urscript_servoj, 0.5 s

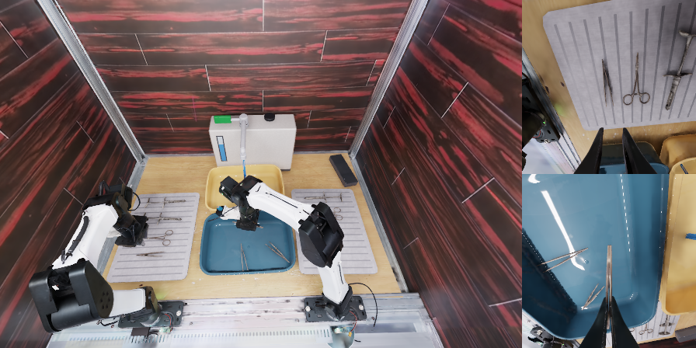R joints 48 114 99 -73 4 -29, 267 -22 120, 7 -1 -100, 97 -22 7, 4. L joints 13 77 60 -73 0 -70, 210 356 130, 1 1 -100, 99 -12 1, 23. Camera -125 -57 894, 63 -1 -77, -3 -100 0
servoj([0.8318, 1.9927, 1.7295, -1.2688, 0.0638, -0.5126]) # right
rq_move(244) # right
servoj([0.2221, 1.3368, 1.0483, -1.2662, -0.0016, -1.2227]) # left
rq_move(193) # left

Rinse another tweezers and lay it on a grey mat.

servoj([0.7802, 1.9428, 1.5729, -0.8884, 0.4496, -0.6483]) # right
rq_move(255) # right
servoj([-0.0534, 1.3211, 1.0325, -1.2858, 0.0007, -1.0576]) # left
rq_move(191) # left
